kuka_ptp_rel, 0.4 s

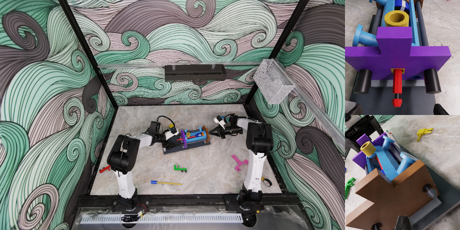R joints -6 132 89 -58 -71 -70, 408 -189 73, 4 95 -32, 85 -20 -48, 0. L joints -18 110 57 0 47 43, 359 57 65, 17 -83 -54, -98 -21 1, 78. Camera -114 61 905, 64 1 -77, -1 -100 -2

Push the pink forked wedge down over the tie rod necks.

R: PTP_REL {A1 0.11, A2 -0.53, A3 -0.74, A4 1.32, A5 0.18, A6 1.03}
L: PTP_REL {A1 0.09, A2 0.12, A3 0.50, A4 -0.98, A5 0.30, A6 0.61}
L: GRIP(78.2)
